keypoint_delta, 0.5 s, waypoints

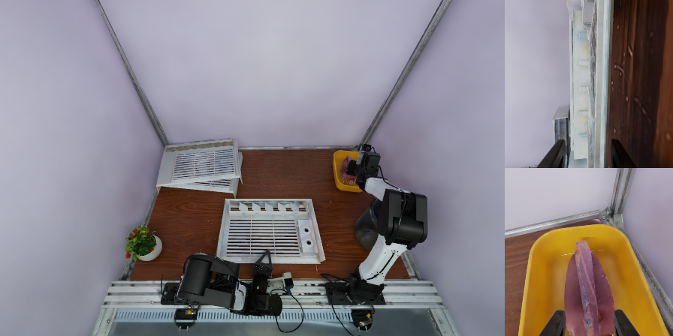R 487 762 630, 25 55 80, 96 -1 -29, 41. L 42 843 232, 31 17 94, 1 98 -19, 40. Camera 891, -2 78 63, 100 2 0

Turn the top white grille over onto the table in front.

R500500500504500498496500501 L490502492501573448514580489
